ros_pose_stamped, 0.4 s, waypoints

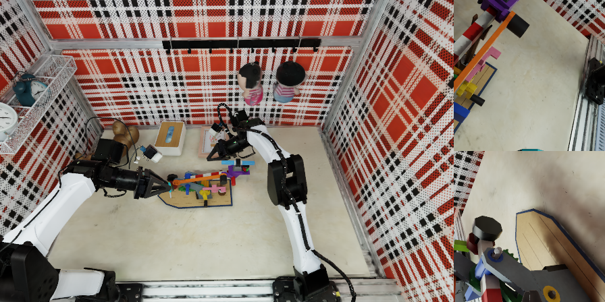R 442 -2 146, -13 84 -53, 49 -41 -77, 0. L 258 123 241, 9 -87 -49, -79 -36 50, 19. Camera -133 -64 879, 64 0 -77, -1 -100 -1
right_pose: {position: {x: 0.4418, y: -0.0022, z: 0.1455}, orientation: {x: -0.837, y: -0.255, z: -0.066, w: 0.480}}
right_gripper: {position: 0.0000}
left_pose: {position: {x: 0.2583, y: 0.1227, z: 0.2414}, orientation: {x: 0.783, y: -0.362, z: 0.256, w: 0.436}}
left_gripper: {position: 0.0191}

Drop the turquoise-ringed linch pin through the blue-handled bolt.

right_pose: {position: {x: 0.4417, y: -0.0021, z: 0.1457}, orientation: {x: -0.836, y: -0.256, z: -0.066, w: 0.480}}
left_pose: {position: {x: 0.2896, y: 0.1179, z: 0.2629}, orientation: {x: 0.712, y: -0.445, z: 0.337, w: 0.426}}
left_gripper: {position: 0.0000}
